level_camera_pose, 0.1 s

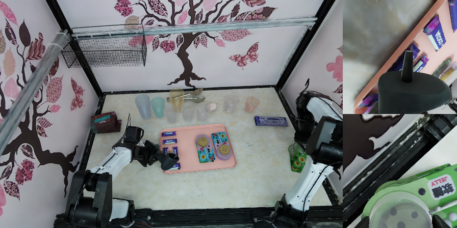R 587 795 413, 36 87 -34, -66 -1 -75, 64. L -104 820 383, 57 78 26, 47 -57 68, 33. Camera 886, -4 79 61, 100 5 0
R647699353536587466434499425064 L474705346557578526547443568033

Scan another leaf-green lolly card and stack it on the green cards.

R647702353536587466433499426054 L474705346557578526547443568000
